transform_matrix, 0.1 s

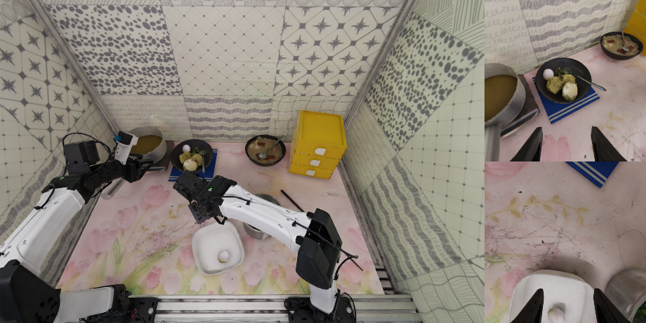R 269 54 162, 36 18 -91, 54 -84 5, 50. L 405 274 252, 75 -45 -48, -51 -86 2, 50. Camera -46 -58 800, 63 -1 -78, 0 -100 1
right matrix: 0.760 0.539 0.363 0.269 0.511 -0.841 0.177 0.054 0.401 0.051 -0.915 0.162; gripper: 0.050
left matrix: 0.422 -0.506 0.752 0.405 -0.232 -0.862 -0.450 0.274 0.876 0.016 -0.481 0.252; gripper: 0.050

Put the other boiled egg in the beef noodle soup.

right matrix: 0.729 0.647 0.223 0.224 0.632 -0.762 0.143 0.037 0.263 0.036 -0.964 0.134; gripper: 0.051
left matrix: 0.422 -0.506 0.752 0.404 -0.232 -0.863 -0.450 0.274 0.876 0.016 -0.482 0.252
